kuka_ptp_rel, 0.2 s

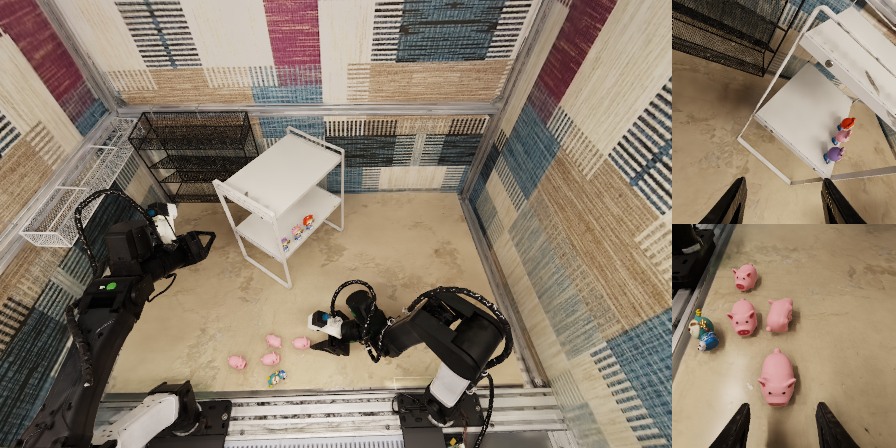R joints 43 96 21 37 -37 -23, 176 -3 43, 4 87 -48, 100 -7 -4, 48. L joints 0 58 60 -31 20 -21, 330 254 299, 81 -32 -48, -7 -88 47, 52. Camera -117 -60 898, 63 -1 -78, -3 -100 -1

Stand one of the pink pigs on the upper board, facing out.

R: PTP_REL {A1 0.92, A2 0.86, A3 -0.45, A4 1.99, A5 0.86, A6 0.81}
R: GRIP(47.8)
L: GRIP(53.4)
